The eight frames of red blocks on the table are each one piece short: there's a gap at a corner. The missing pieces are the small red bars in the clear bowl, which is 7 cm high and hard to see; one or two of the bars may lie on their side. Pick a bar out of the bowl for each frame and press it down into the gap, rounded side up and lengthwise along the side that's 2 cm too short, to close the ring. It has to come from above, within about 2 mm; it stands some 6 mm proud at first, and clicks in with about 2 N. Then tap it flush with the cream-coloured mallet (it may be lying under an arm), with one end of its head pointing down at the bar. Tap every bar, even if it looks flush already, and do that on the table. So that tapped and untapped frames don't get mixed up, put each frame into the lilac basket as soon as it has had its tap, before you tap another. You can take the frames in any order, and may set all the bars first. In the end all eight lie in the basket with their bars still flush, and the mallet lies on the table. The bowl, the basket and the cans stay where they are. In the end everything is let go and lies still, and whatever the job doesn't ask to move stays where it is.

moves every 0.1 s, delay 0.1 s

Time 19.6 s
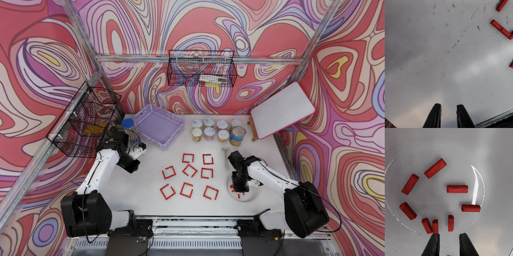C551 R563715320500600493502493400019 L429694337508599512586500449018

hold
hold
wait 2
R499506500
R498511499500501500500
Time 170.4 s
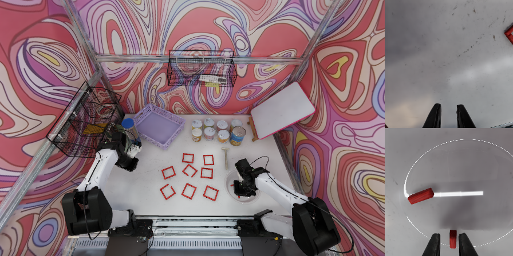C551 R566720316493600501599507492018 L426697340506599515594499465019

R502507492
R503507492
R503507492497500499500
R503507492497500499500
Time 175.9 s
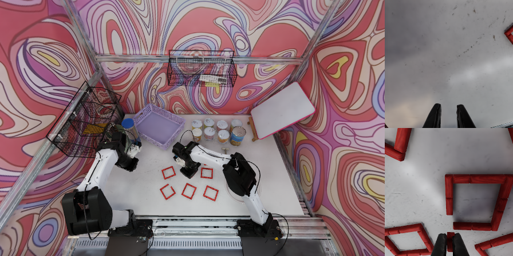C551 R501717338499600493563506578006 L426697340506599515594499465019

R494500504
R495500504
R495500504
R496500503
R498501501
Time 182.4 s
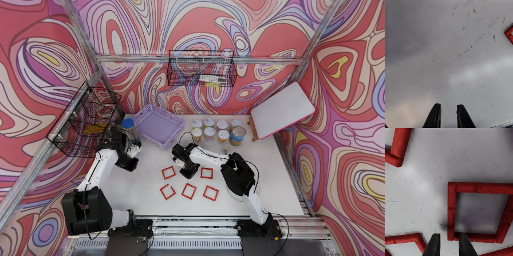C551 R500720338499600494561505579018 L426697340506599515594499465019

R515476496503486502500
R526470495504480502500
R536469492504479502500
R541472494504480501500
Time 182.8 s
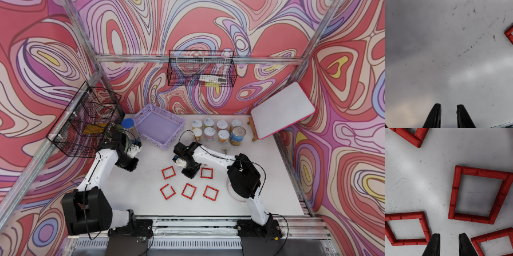C551 R503712336497600496550505587018 L426697340506599515594499465019

R543476495504481501500
R532487496502485500500
R532489494502486500500
R535490493502485500500
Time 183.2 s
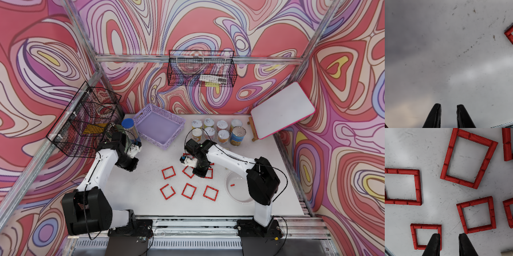C551 R515704335495600500535502594018 L426697340506599515594499465019

R542488491502484500500
R532488495502488501500
R532490494502487501500
R536494492501485501500
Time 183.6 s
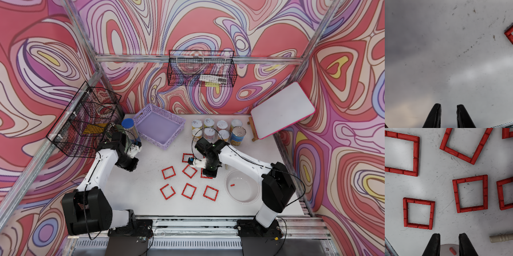C551 R525699334493600502524500597018 L426697340506599515594499465019

R544495489501484501500
R533495492501487501500
R532498490500485502500
R534504489499483502500
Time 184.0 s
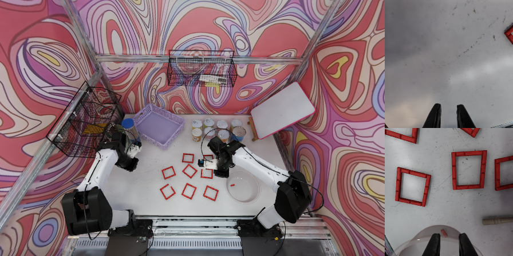C551 R538696333492600504513497599018 L426697340506599515594499465019

R542507486499482503500
R530505490500485503500
R525511490500482504500
R524521490500480504500
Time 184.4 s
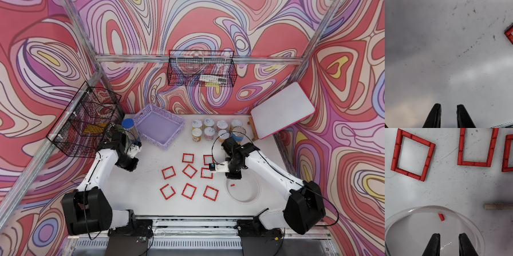C551 R550697331491600504500496600018 L426697340506599515594499465019

R527527489499479505500
R517518494500484505500
R505517498502485505500
R499519499502487505500
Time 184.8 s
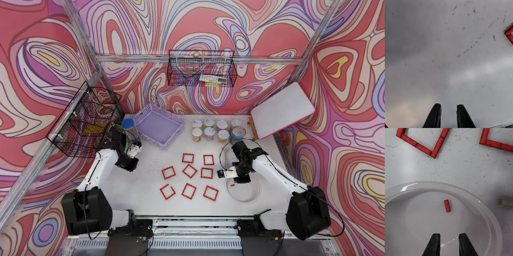C551 R559703328489599500486498599018 L426697340506599515594499465019

R500523497501489505500
R501521498500491505500
R500518499501493504500
R499516499500494504500
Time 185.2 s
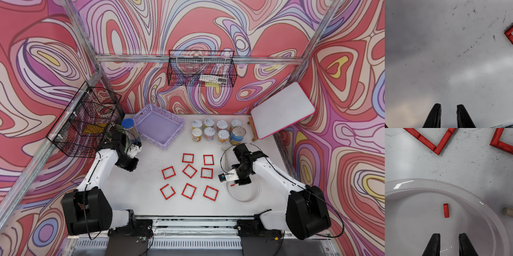C551 R560708328487599501476496597018 L426697340506599515594499465019

R498516497499495504500
R499515497499496503500
R499516496498496503500
R500516496498496503500
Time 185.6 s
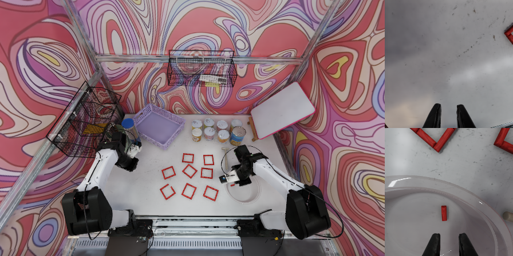C551 R561711328485599502472494596018 L426697340506599515594499465019

R500514496497497503500
R499511495497498503500
R498509495497499502500
R498508494497499502500
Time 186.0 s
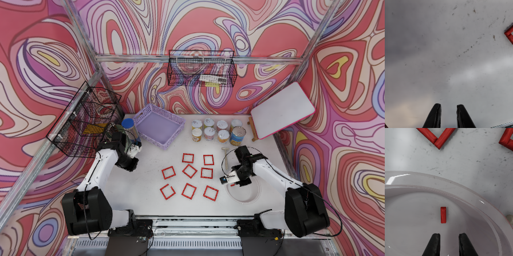C551 R561713329485599502469493595018 L426697340506599515594499465019

R498508493497500502500
R498508493496500502500
R498506494497500502500
R499503497
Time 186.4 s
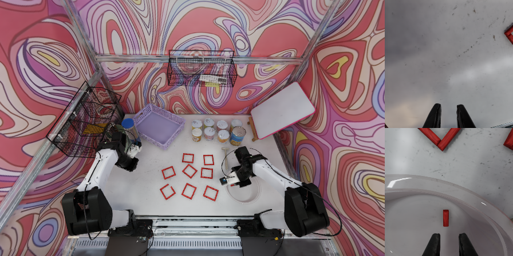C551 R561714328484599501469494595018 L426697340506599515594499465019

R500501498
R500500500
hold
hold
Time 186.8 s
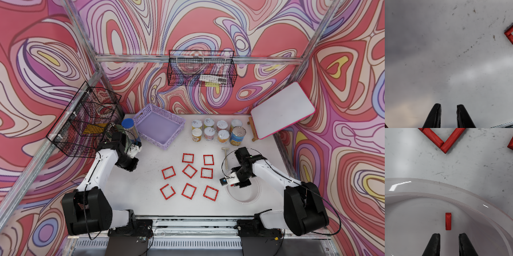C551 R561715327482598499469495595018 L426697340506599515594499465019

R500504502
R500509504502501500500
R500509503
R501511502
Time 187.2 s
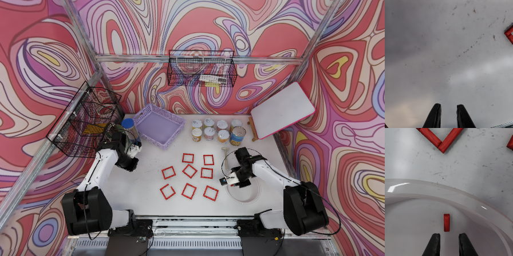C551 R561716327482598500469494595018 L426697340506599515594499465019

R500510502
R500511501
R500507501
R500506502
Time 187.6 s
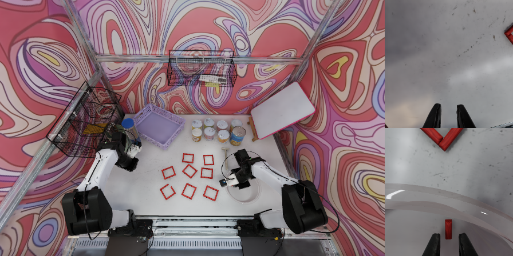C551 R561719327482598501469494595018 L426697340506599515594499465019

R500506501499501499500
R501508499
R501509497
R501506498
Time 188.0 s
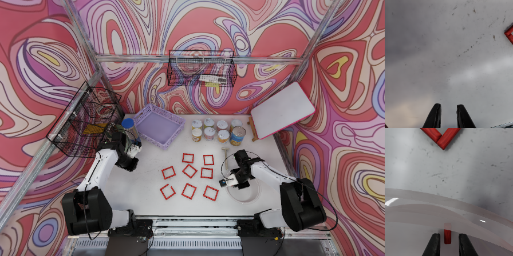C551 R561721327482598500469494595018 L426697340506599515594499465019

R501504499
R500502501
hold
R501502499
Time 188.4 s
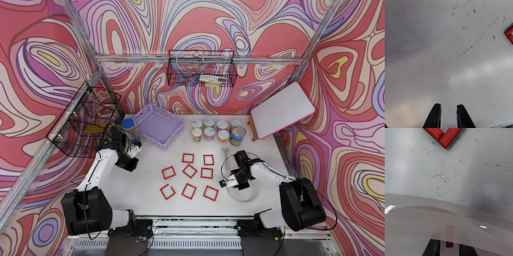C551 R561721327482598501469494595018 L426697340506599515594499465019

hold
hold
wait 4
R501500501500500499482
R501500501500500500482
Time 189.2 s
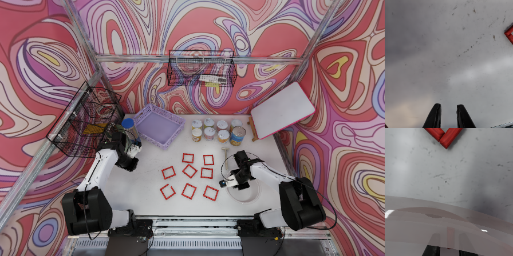C551 R561722327482598500470495595012 L426697340506599515594499465019

R501500501500500500495
R500500501500500500495
R500500501500500500495
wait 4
R500490501500501500495
R500480500500503500495
R496462500500508500495
R491447501501512500495
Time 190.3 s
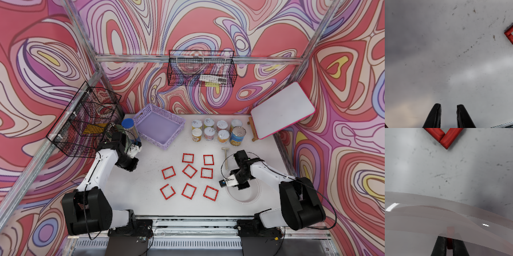C551 R561720327483599499471496596006 L426697340506599515594499465019

R478437499500518500495
R468437493498522500495
R463453489496524499495
R464468488495524499495
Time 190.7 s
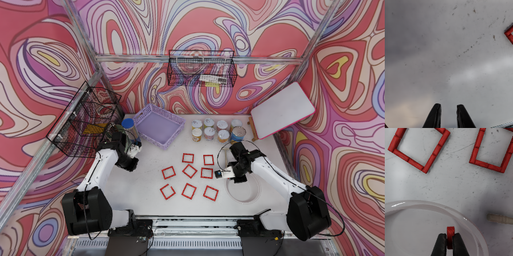C551 R552702330482598505484492598006 L426697340506599515594499465019

R465478490496524499495
R476486494497520499495
R473490498499519499495
R468492499500518500495
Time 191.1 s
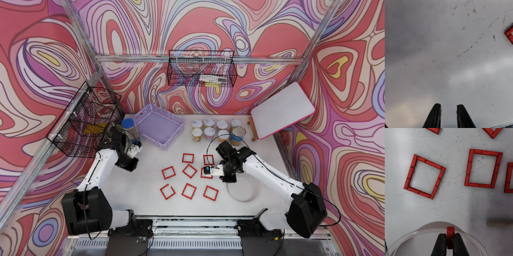C551 R541696327485599504501496600006 L426697340506599515594499465019

R458492500501518500495
R466493502501515501495
R466495504502516502495
R464497505503516502495
